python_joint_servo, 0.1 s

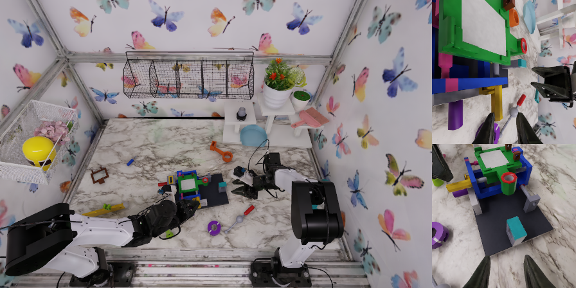R joints 2 96 49 -28 -53 -71, 298 -161 90, 14 80 -58, 98 -17 0, 37. L joints -61 84 25 29 -14 -79, 213 2 101, 62 -62 -49, 9 -56 83, 27. Camera -125 -75 881, 63 -1 -77, 0 -100 1
right.servo_j([0.028, 1.673, 0.856, -0.492, -0.917, -1.239])
right.gripper.move(0.037)
left.servo_j([-1.068, 1.462, 0.435, 0.503, -0.250, -1.387])
left.gripper.move(0.027)

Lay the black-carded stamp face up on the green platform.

left.servo_j([-1.074, 1.461, 0.412, 0.496, -0.271, -1.396])
